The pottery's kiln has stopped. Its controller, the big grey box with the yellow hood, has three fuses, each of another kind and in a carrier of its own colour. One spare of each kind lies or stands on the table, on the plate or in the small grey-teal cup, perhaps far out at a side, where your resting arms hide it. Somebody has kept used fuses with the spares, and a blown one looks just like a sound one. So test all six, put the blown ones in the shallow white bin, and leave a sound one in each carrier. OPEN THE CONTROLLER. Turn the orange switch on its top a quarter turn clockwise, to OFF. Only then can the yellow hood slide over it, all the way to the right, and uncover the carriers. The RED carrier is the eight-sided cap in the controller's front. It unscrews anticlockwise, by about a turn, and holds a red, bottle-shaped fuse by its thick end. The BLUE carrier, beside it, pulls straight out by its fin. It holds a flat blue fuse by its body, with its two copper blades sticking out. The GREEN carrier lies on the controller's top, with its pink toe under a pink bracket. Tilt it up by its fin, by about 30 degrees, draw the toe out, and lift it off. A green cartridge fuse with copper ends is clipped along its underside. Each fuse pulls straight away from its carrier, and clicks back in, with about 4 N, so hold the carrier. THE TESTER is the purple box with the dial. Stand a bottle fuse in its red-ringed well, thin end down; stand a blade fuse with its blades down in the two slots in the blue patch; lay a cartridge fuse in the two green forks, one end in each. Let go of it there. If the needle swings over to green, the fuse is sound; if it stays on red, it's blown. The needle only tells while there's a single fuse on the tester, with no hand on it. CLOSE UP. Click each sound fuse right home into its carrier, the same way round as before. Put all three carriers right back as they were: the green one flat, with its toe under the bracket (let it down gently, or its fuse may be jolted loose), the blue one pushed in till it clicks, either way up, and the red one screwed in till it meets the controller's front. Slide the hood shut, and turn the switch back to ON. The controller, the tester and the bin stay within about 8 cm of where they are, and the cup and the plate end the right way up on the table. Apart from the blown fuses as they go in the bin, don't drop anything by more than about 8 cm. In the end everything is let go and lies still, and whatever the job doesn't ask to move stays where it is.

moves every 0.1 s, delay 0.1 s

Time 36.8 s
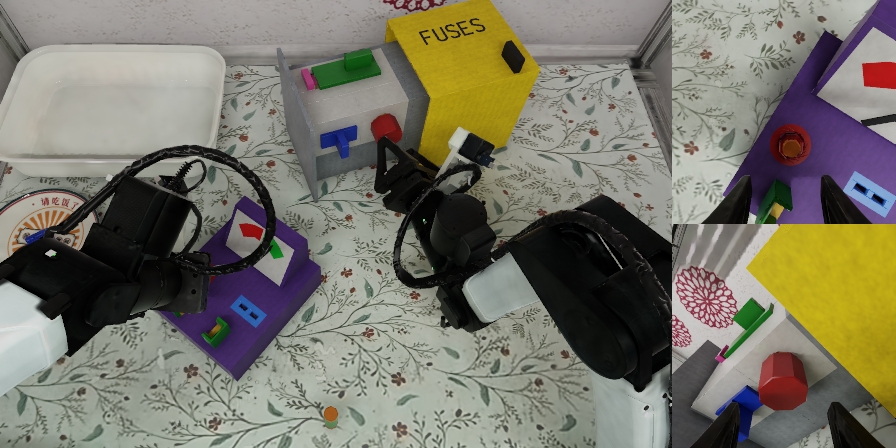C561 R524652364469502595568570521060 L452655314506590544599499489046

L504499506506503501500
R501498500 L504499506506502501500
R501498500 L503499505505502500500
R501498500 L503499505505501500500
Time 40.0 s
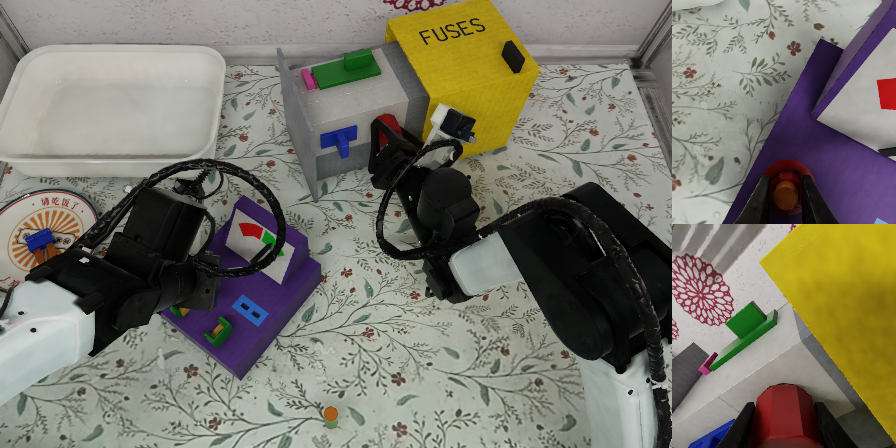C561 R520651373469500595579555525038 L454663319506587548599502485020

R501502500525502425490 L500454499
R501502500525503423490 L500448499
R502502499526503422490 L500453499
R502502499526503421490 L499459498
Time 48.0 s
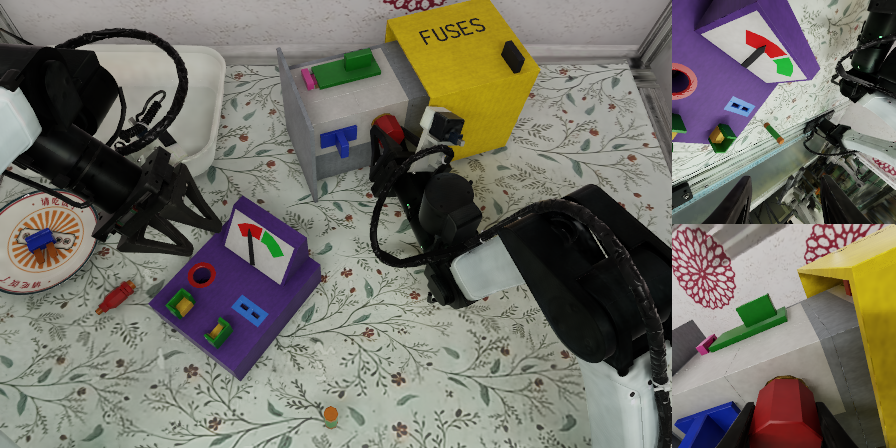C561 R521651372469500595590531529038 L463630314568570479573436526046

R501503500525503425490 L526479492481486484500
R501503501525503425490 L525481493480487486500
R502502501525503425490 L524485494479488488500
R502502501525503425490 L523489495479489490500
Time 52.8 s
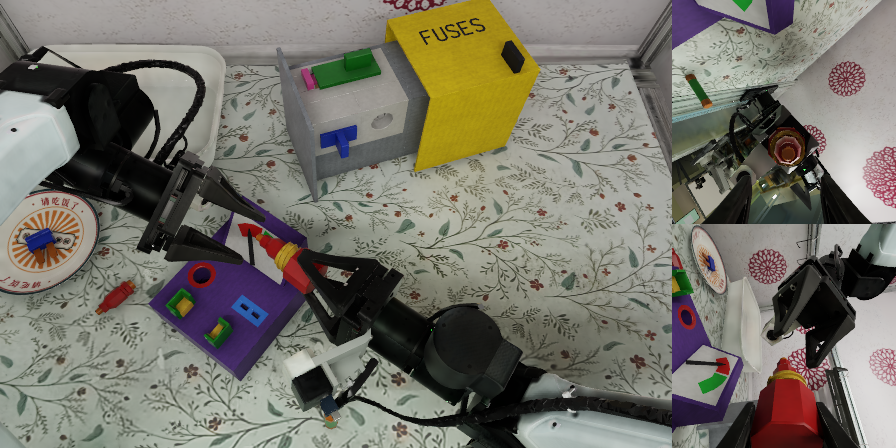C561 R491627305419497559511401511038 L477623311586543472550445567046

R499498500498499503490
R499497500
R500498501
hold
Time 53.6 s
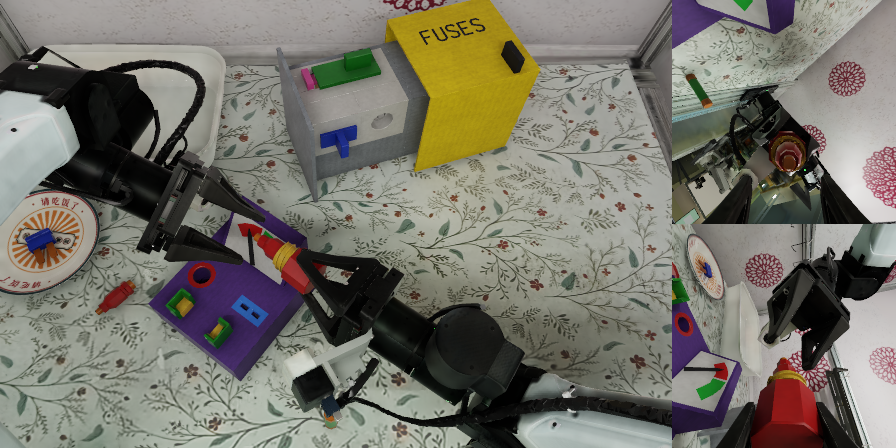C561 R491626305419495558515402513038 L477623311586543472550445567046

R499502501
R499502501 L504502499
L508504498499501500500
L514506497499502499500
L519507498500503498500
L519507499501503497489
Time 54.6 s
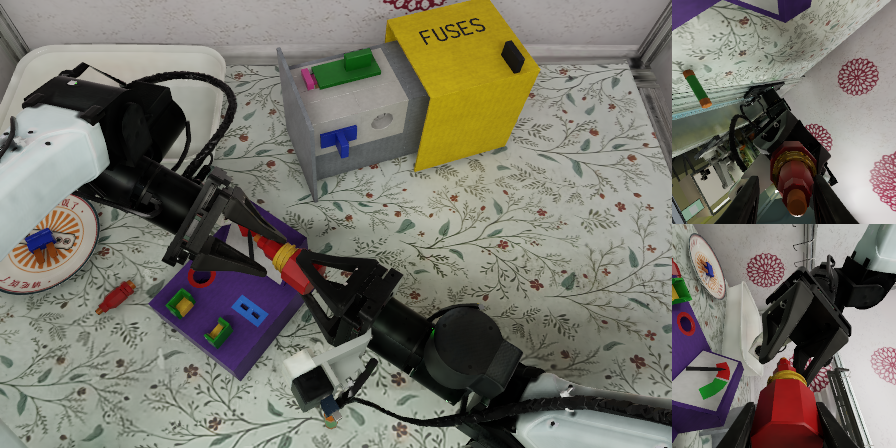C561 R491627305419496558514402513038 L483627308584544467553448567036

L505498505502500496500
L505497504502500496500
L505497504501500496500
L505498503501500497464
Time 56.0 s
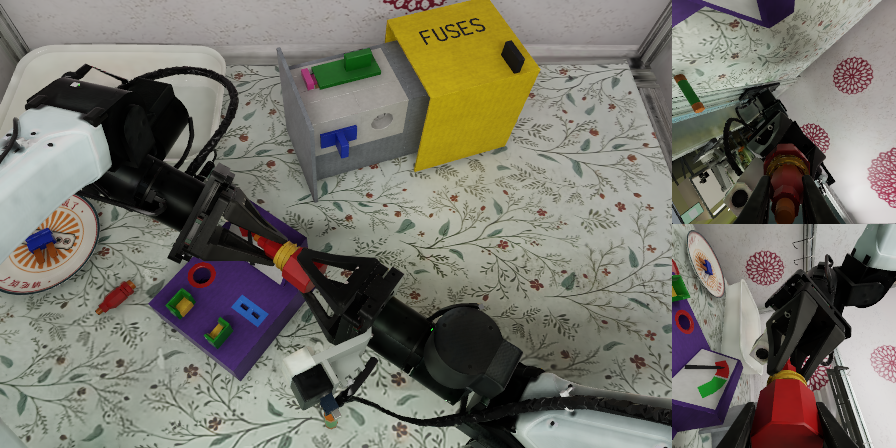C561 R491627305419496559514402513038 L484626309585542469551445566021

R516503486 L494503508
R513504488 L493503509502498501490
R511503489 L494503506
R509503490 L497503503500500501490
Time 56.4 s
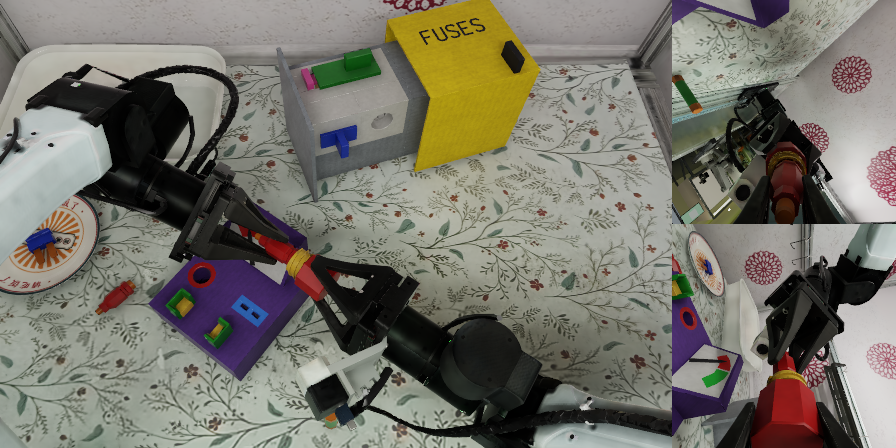C561 R495626303419495559515402512038 L484626310586542470550444566021

R511504489 L501502498
R509505491 L501502497
R509508491498499497490 L502501495498502501490
R509509491498500497490 L503501494497502500490
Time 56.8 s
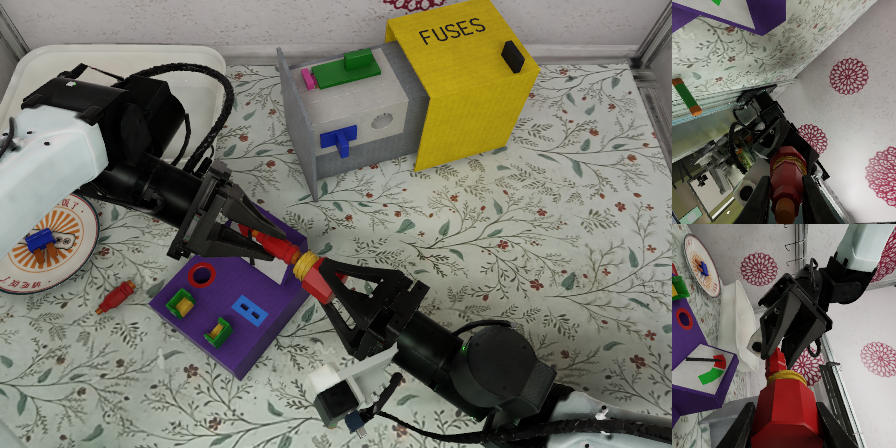C561 R497624301419493559517402511038 L484626311586542471550444566021

R509510491498500497490 L503500493497502500490
R507511493498500497490 L503500494497502500490
R505511495498500496490 L502500494497502500490
R504511496498500497490 L502500494497502500490
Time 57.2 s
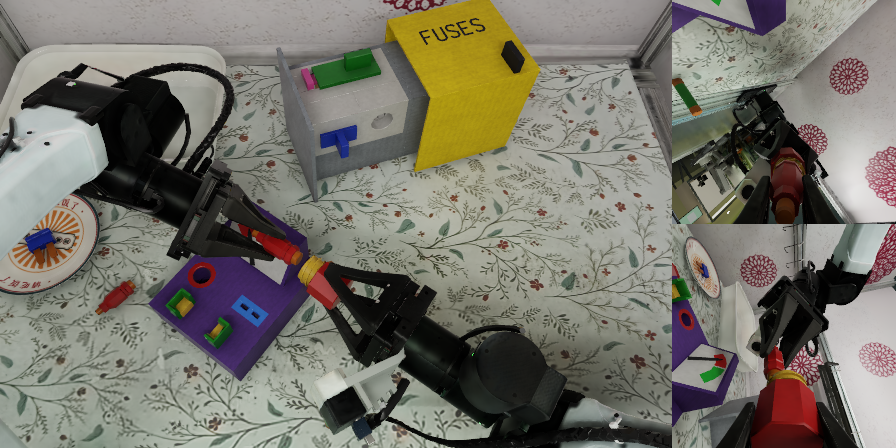C561 R498624300419492558517402511038 L484626311586542471550444566021

R504510496498500497490 L502500494497502500490
R504510497498500497490 L503500494497502500490
R504508497 L503500495
R502505498 L502500497
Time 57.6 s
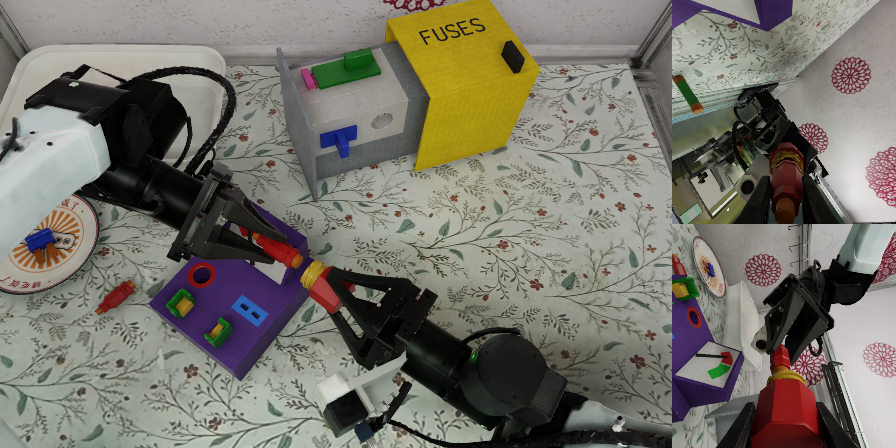C561 R499626299419495558515402512038 L484627310586541469551445566021

R501503499
hold
hold
hold
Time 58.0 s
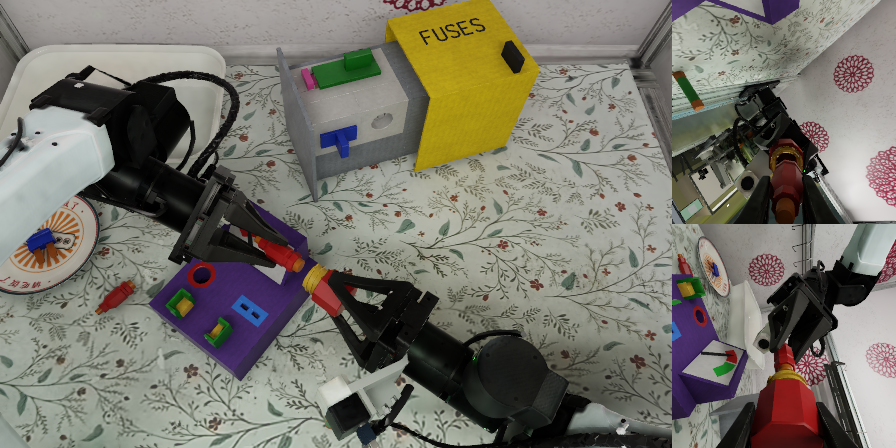C561 R499627299419496558514402513038 L484627309585541468551446567021

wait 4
L490503499500498505490
L481505496500496509490
L468510491500495515490
L457514486500494520490
L461513486499495519490
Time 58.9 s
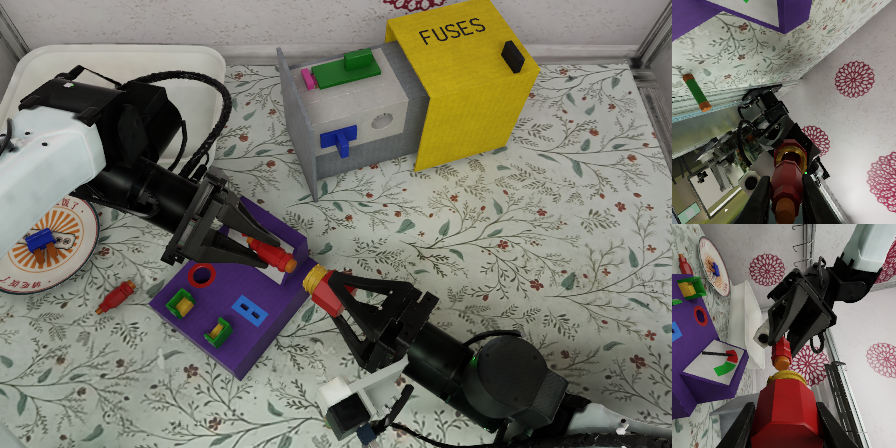C561 R499627299419496558514402513038 L480628309584545470552448568021

L460515483499497521490
L458519481499498522490
L458520480499498522490
L455521478500499522490
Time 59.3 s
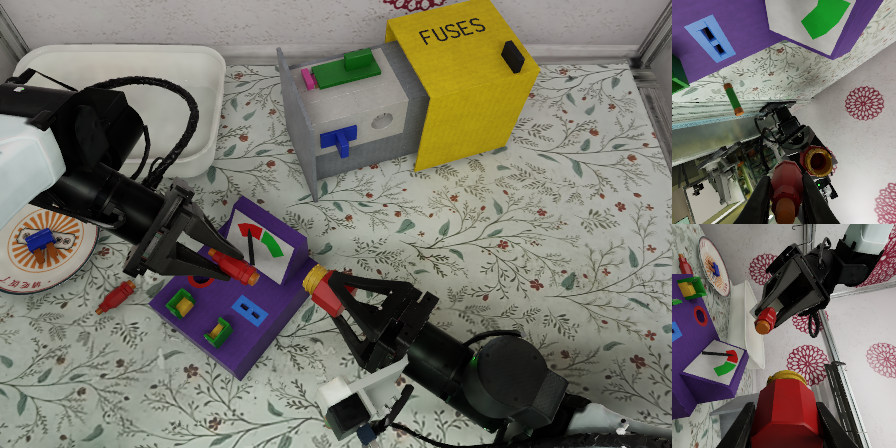C561 R499627299419496558514402513038 L470631306577558473556457571021

L454522477500500523490
L454523477499501522490
L453526478499501523490
L453529478499502523490
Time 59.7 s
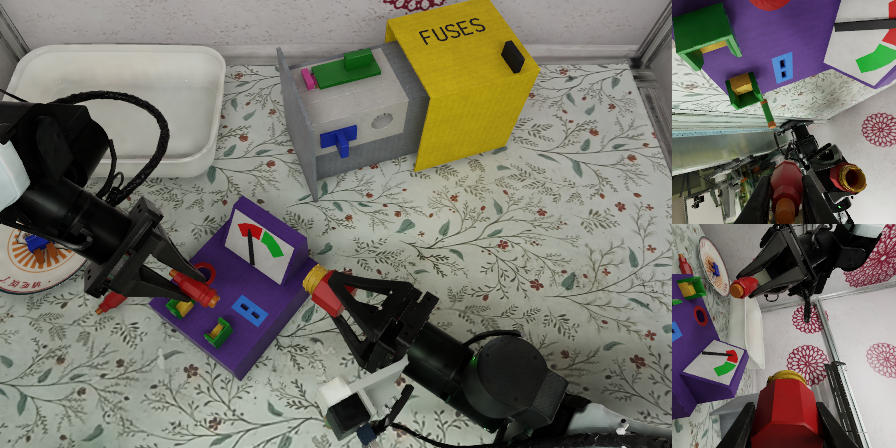C561 R499627299419496558514402513038 L459636302567570475561467572021

L454530478499503522490
L456533482500503522490
L457536486500503522490
L458537489501503521490
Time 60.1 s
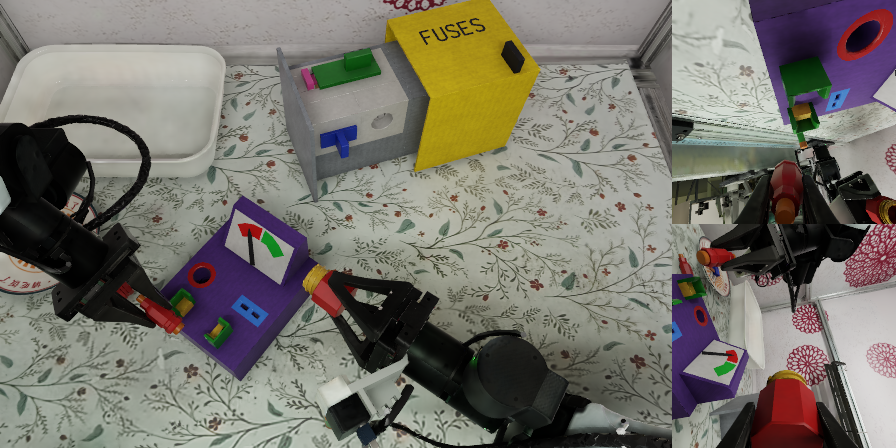C561 R499627299419496558514402513038 L449644297554579472567480572021

L460540493501503520490
L462543496501503519490
L466541498501502518490
L471544499499502516490
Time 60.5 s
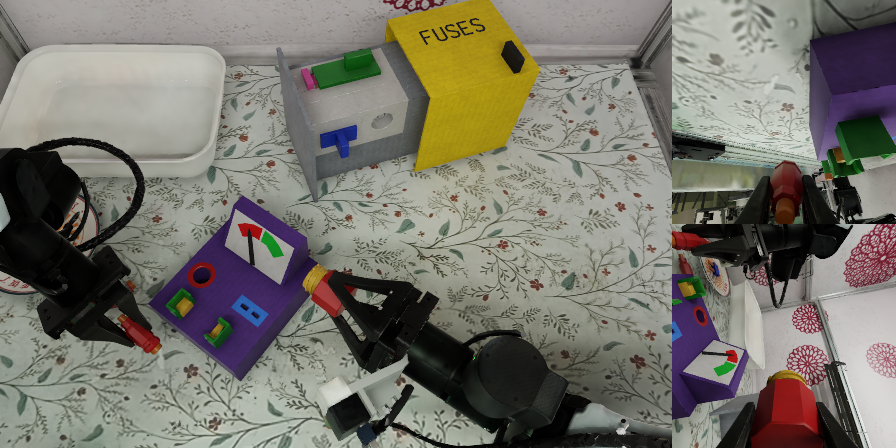C561 R499627299419496558514402513038 L440655295542586470570490571021

L474546499499501514490
L479542498499501511490
L483535497500500509490
L486522499501500508490
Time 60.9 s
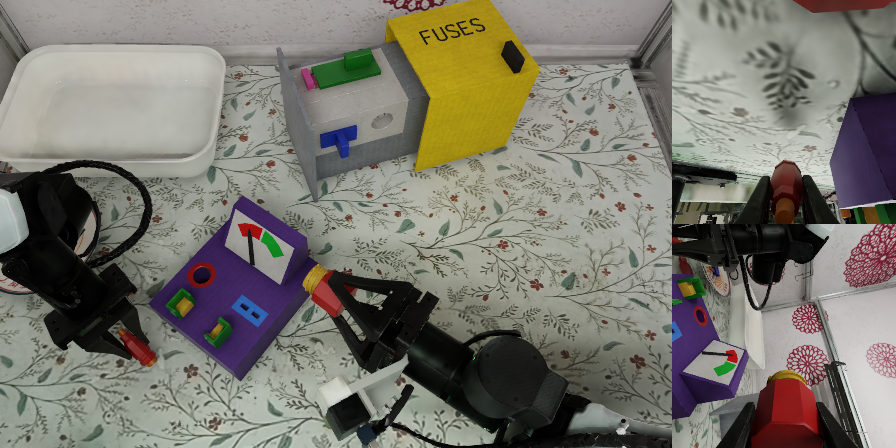C561 R499627299419496558514402513038 L436666294535588468571498570021

L488513499501500507490
L489509498500500506490
L489507496499500506490
L489506495499500506527
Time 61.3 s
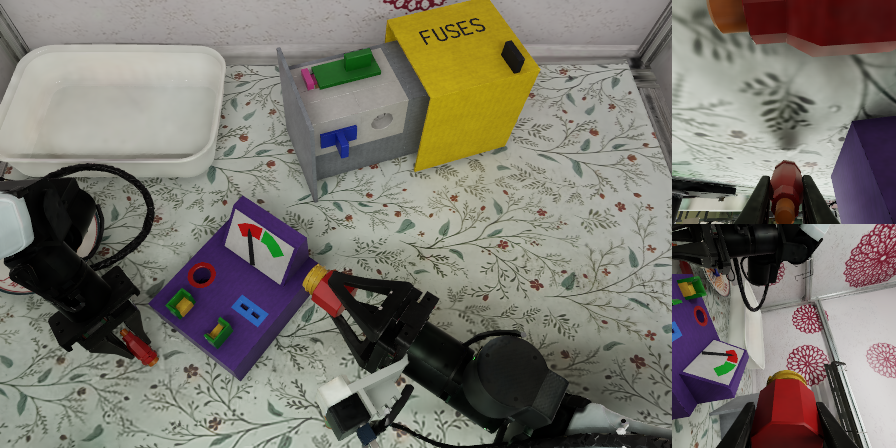C561 R499627299419496558514402513038 L436669296534589469571497570021

L489506494498500506527
L491505495498499505522
L494503496499499503500
L495497499
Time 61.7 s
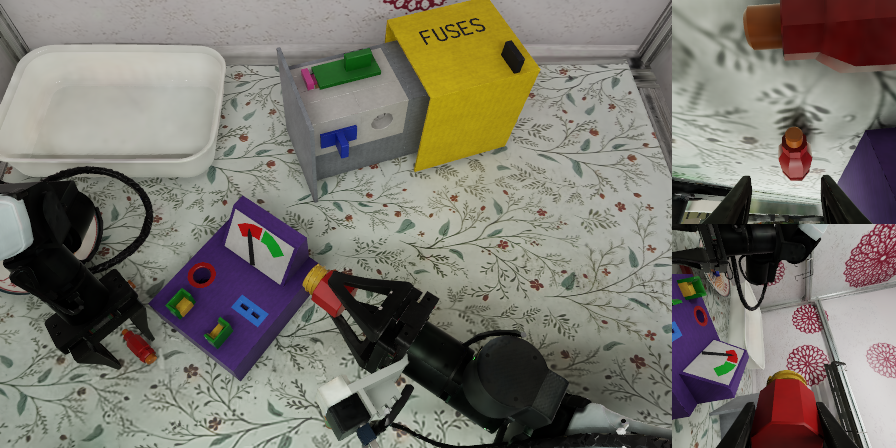C561 R499627299419496558514402513038 L434670295530590468572500570046

L496491502
L495484504
L495478506
L495476506
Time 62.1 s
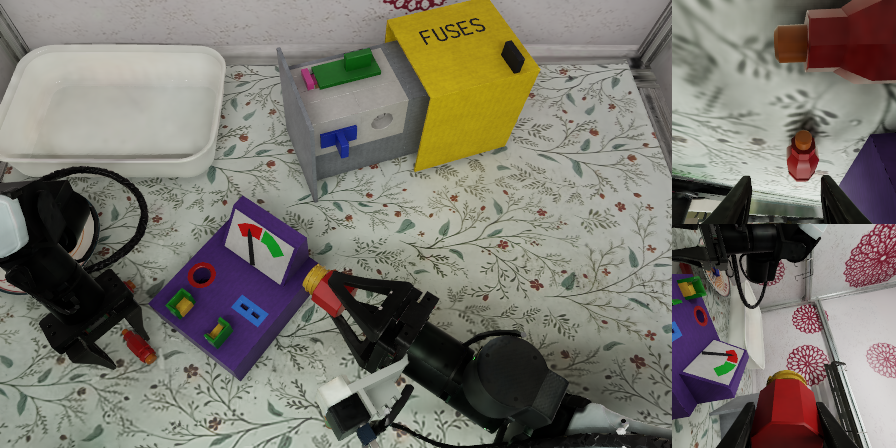C561 R499627299419496558514402513038 L432669295530590469571501571046

L496476504
L501479497502502502500
L505483493505502504500
L509484489510502509500
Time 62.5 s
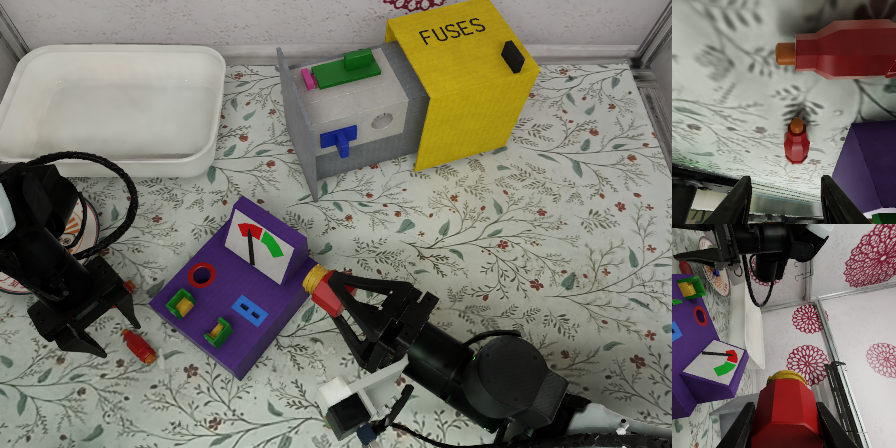C561 R499627299419496558514402513038 L431665297529591471570501571046

L511486486513501513500
L511489489515500516500
L508492494517498518500
L507494497518497519500
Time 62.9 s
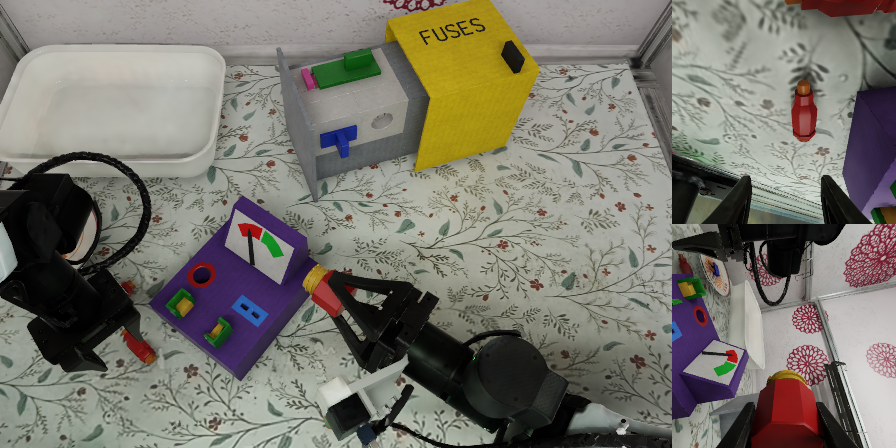C561 R499627299419496558514402513038 L434661291516597481573502569046

L506496498519497519500
L505496500520497519500
L504497501521496519500
L504498503522495518500
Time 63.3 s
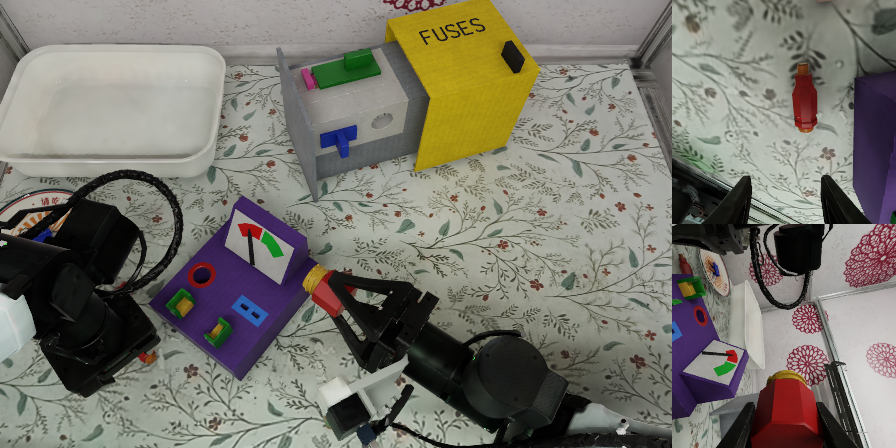C561 R499627299419496558514402513038 L438661287497600497574504567046

L503498504522495518500
L502499506523494517500
L502500507524494517500
L500502508525493516500
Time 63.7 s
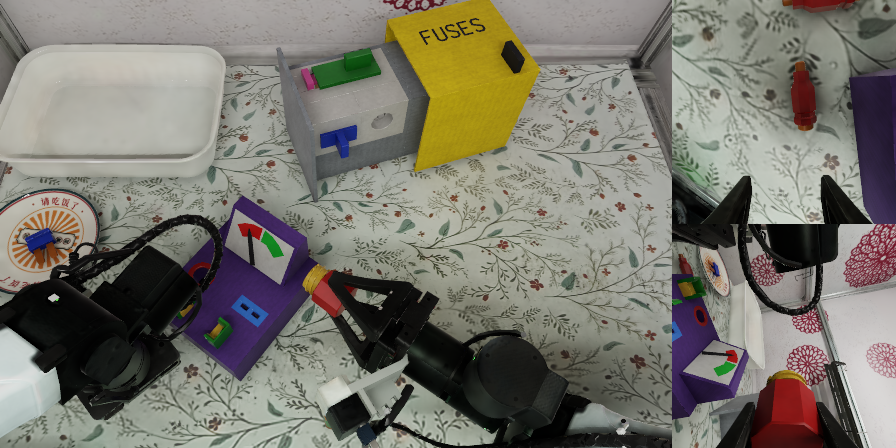C561 R499627299419496558514402513038 L440663285479597514574506567046

L500503510526493515500
L498504511523493513500
L499504511520494510500
L499502511518495508500
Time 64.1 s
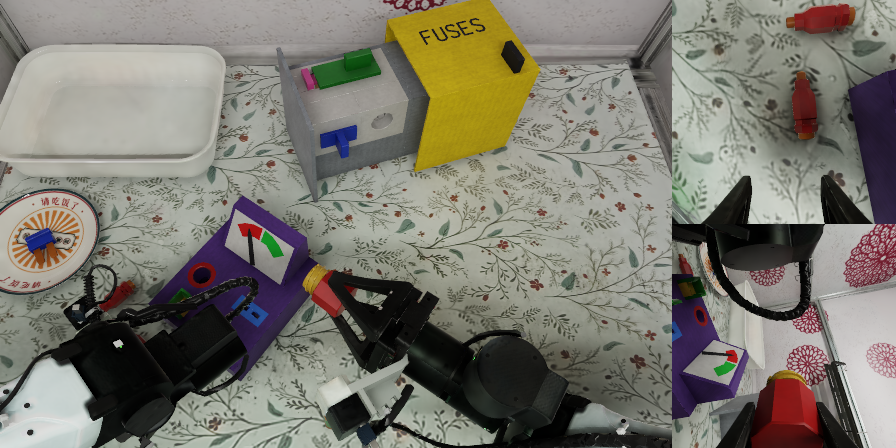C561 R499627299419496558514402513038 L440667285464588531571505570046

L500500509514497505500
L501501508511498505500
L501502506509499505500
L501504505508500506500
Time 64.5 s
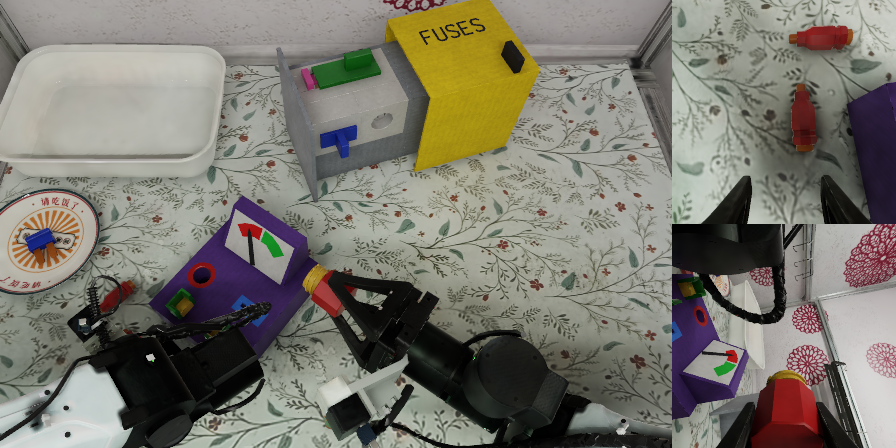C561 R499627299419496558514402513038 L440669286457582538569503573046

L501501504506501504500
L501498504505501502500
L502496504505501501500
L501497503504502501500
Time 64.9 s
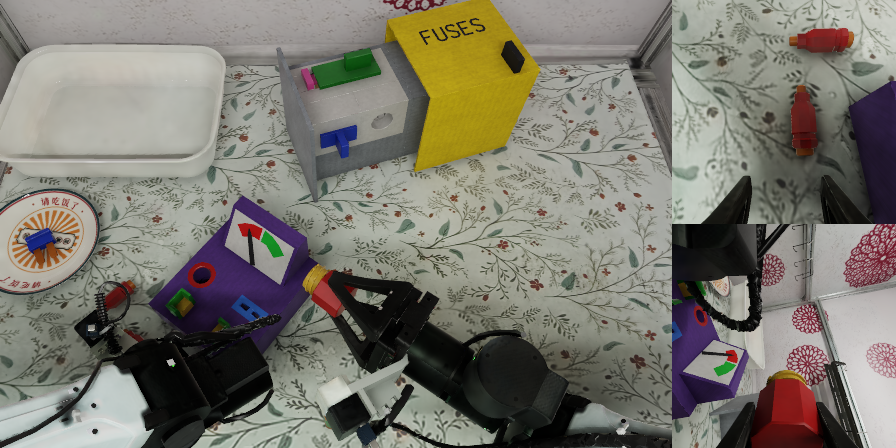C561 R499627299419496558514402513038 L440671287454579540568503573046

L501497503503502501500
L501497502502502501500
L501497502
L501497502
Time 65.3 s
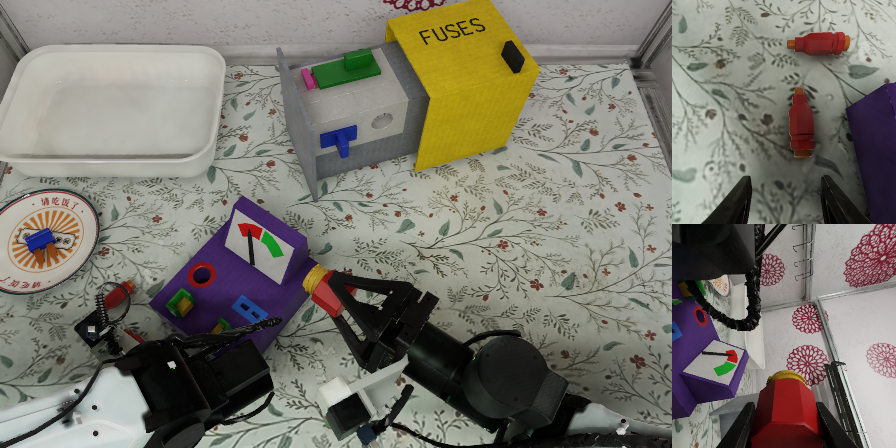C561 R499627299419496558514402513038 L440671287453578542568502573046

L501498501
hold
hold
hold
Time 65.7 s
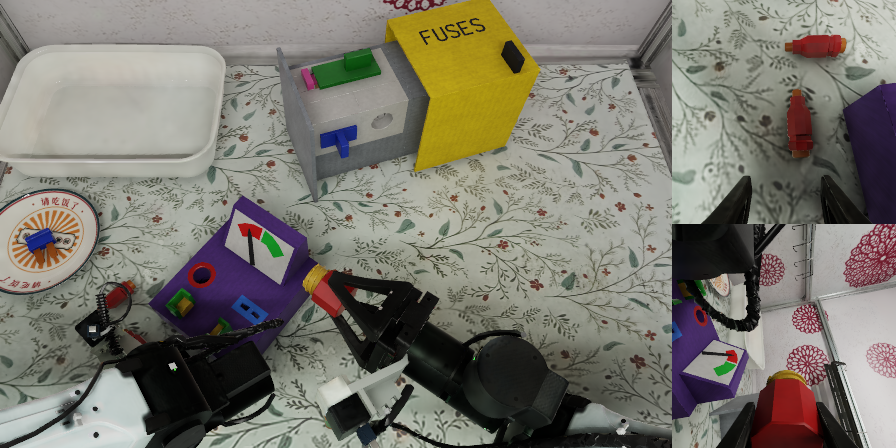C561 R499627299419496558514402513038 L440670287453577543569501572046

hold
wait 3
L498503506500498500500
L497507512500497500500
L495514519501496500500
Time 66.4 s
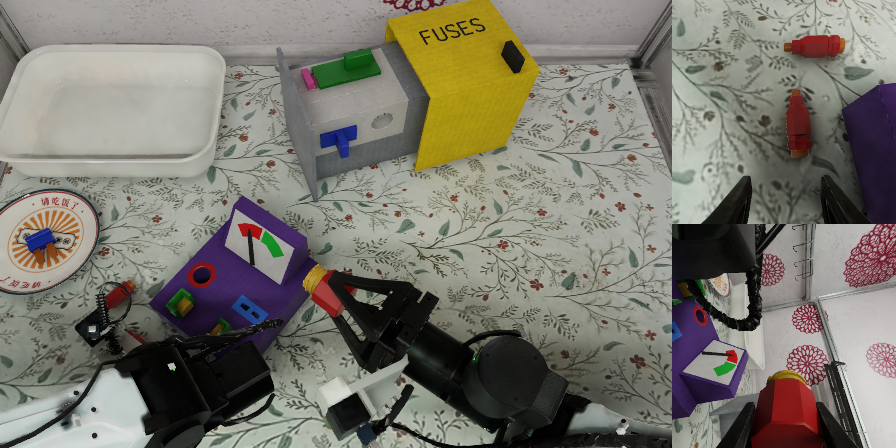C561 R499627299419496558514402513038 L440670288454577543569501573046

L493520523500496500500
L493520520501498500489
L493520514501500500489
L496514508500502500493
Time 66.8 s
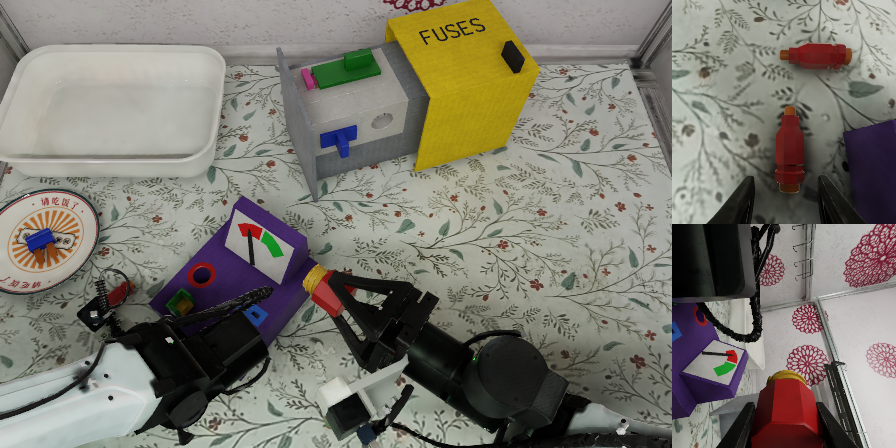C561 R499627299419496558514402513038 L438675293451577541565501576039

L497509505
L498505504
L497505502
L496505500
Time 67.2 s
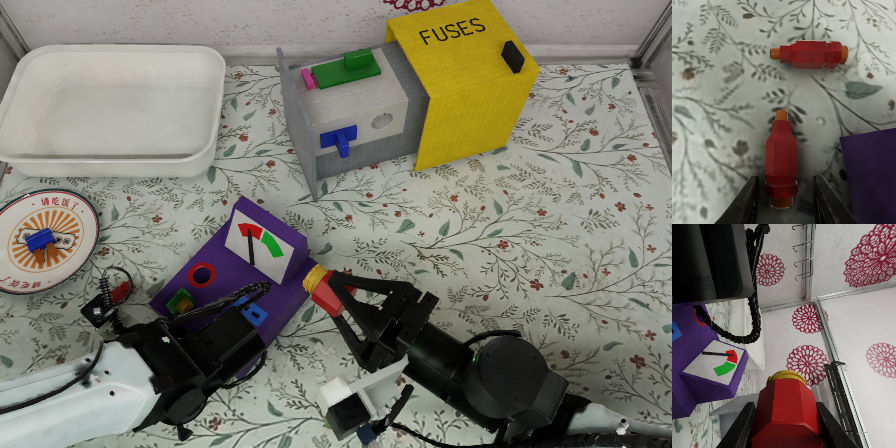C561 R499627299419496558514402513038 L438677295453578542566500575036

L496505500
L496504499499499501464
L498503500500499501464
L499502500500499500481
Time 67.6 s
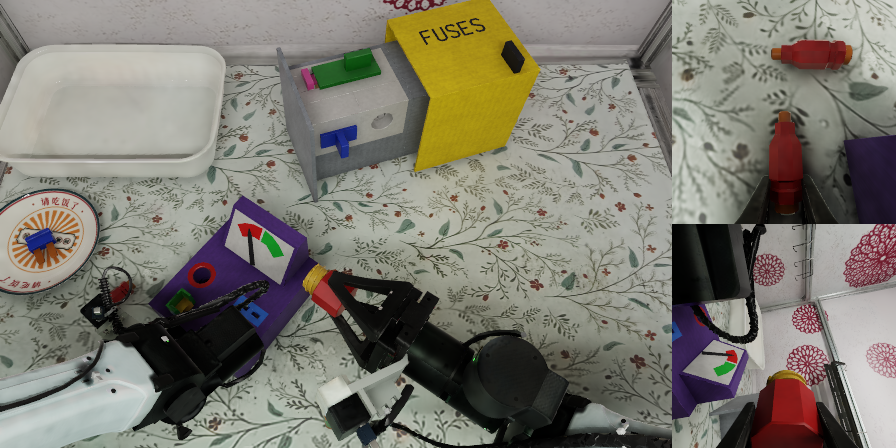C561 R499627299419496558514402513038 L437677295452577542566500575020

L499502499500500500481
L499493497499500500481
L498485496498500501490
L497474493494499499490
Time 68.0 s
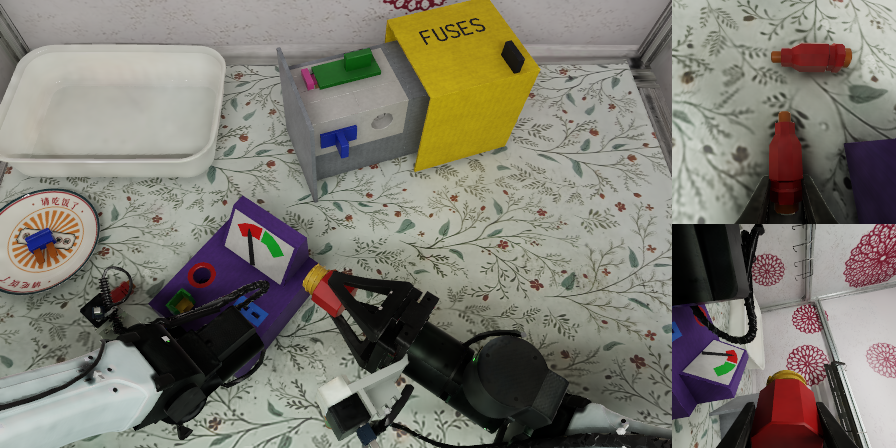C561 R499627299419496558514402513038 L437677295451577542566501575020

L498464492490499498490
L501460495486497492490
L502462494482497489490
L504465495480496485490
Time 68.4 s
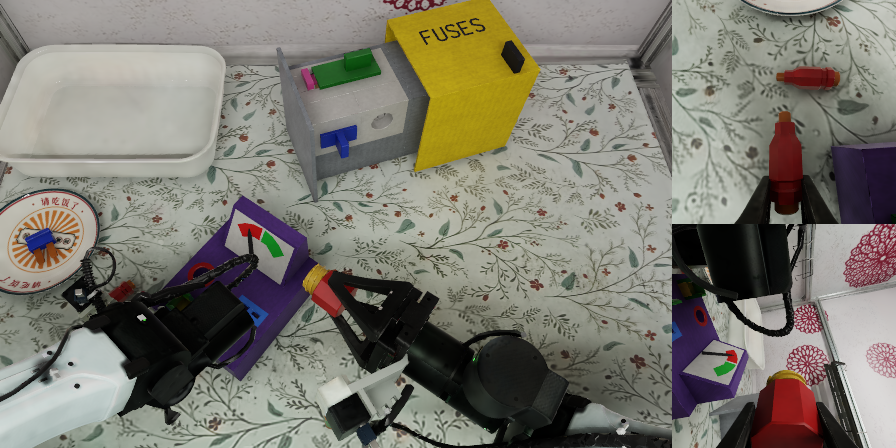C561 R499627299419496558514402513038 L436667296454581536563501577020

L508467496480496481490
L513469500481496478490
L517470502482497476490
L522473505483498475490
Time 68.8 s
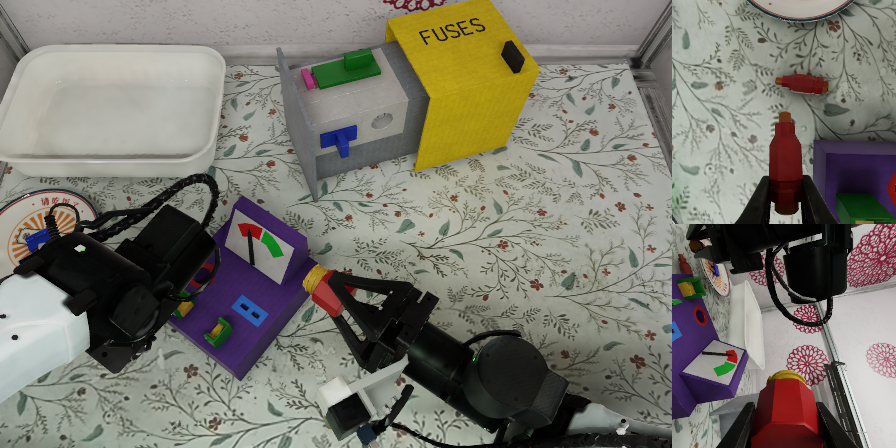C561 R499627299419496558514402513038 L437656300467592521557501582020

L525475506484499473490
L527476508486499472490
L529477510487499471490
L530478512488500470490
